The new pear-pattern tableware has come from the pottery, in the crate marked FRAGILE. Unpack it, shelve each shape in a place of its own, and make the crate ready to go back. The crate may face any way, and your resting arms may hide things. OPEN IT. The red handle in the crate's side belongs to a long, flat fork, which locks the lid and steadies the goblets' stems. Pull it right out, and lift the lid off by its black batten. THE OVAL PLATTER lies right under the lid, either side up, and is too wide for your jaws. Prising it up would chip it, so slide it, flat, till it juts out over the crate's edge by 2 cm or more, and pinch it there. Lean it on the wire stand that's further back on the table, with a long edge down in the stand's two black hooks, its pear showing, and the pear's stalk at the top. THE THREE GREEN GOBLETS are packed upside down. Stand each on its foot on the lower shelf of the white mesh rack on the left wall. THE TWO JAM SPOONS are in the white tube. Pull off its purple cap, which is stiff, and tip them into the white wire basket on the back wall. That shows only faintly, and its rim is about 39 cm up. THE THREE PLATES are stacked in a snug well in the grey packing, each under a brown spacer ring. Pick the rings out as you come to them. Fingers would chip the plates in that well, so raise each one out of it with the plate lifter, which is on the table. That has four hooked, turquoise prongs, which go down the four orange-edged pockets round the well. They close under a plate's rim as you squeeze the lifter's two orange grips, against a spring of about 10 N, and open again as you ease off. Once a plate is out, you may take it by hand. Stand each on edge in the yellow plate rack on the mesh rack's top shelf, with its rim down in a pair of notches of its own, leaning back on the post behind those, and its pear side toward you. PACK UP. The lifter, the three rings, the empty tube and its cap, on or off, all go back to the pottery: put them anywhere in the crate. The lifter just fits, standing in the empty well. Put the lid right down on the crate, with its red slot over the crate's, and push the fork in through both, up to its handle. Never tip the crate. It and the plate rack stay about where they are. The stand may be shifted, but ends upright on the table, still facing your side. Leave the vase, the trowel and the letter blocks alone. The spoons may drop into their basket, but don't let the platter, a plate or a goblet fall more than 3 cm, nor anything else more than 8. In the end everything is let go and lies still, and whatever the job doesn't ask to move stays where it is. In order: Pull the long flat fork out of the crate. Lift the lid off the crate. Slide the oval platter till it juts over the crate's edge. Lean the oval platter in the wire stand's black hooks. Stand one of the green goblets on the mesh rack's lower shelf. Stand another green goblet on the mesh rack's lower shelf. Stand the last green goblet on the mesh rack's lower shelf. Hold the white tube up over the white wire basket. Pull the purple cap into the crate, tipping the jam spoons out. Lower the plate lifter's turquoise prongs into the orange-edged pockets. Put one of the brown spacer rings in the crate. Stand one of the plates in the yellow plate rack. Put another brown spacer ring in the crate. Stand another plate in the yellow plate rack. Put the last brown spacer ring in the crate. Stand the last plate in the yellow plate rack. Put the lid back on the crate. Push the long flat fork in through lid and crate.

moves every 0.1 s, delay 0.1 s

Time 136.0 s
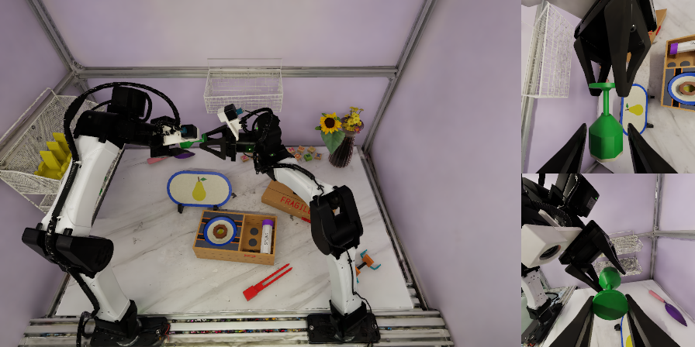C550 R456626387400492499497514599039 L447630389553568550502558418050

L501496500502499499480
L501496499502500499480
L500497499501500499489
L501497498501500499491
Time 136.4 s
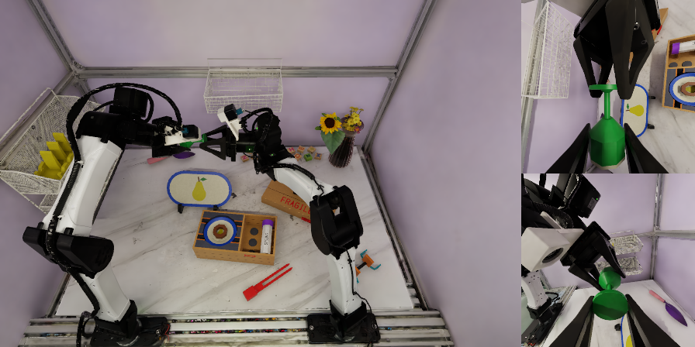C550 R456626387400492498497514599039 L447630390553568551503558419039

L501497498501500499491
L501497498501500499491
R499501500500500500521 L501498498
R500501500500500500521 L501497498
R500501500500500500515 L501497498
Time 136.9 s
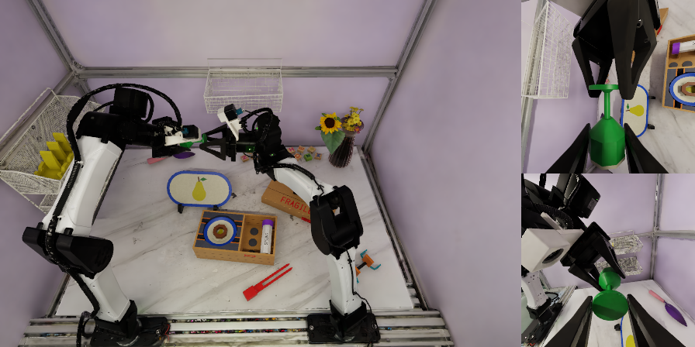C550 R456626387400492498497514599051 L447631390553568550503558419039

L500494498
L500494498
L500495498
R505501497501498500500 L501497499
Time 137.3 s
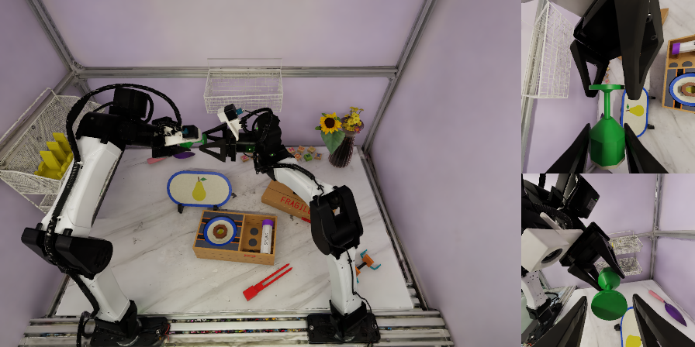C550 R456626387400492499497514599059 L447630390553568551503559419039

R511501494502497499500
R523513496502499496500 L473512496496497510490
R536523500501502493500 L445525492493494520490
R525533489504503487500 L429526489493491534490
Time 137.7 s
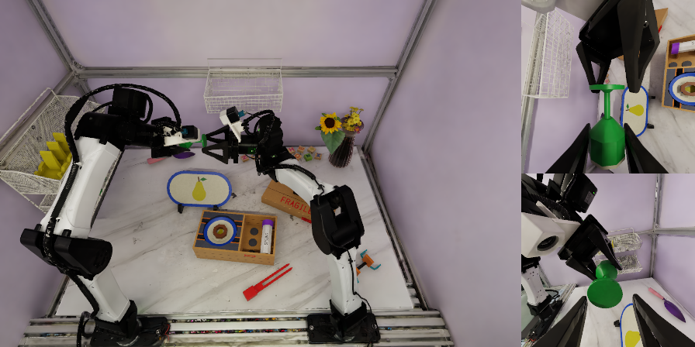C550 R459630388400494499498514599059 L445631389552569551502558419039

R507537476506502482500 L422523489494489544490
R492546460510498476500 L430518485494490551490
R485556449513496470500 L433522484492489556490
R494565444516493463496 L433527481490488559490
